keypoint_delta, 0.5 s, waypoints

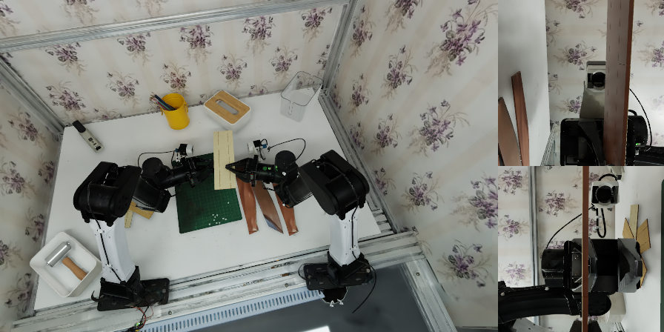R -71 735 424, -99 1 17, 1 100 -1, 2. L -132 759 446, 94 1 34, 0 -100 2, 28. Camera 877, -1 86 51, 100 1 0

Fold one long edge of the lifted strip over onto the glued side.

R500500500500505500500496500 L502498502499504500499495501
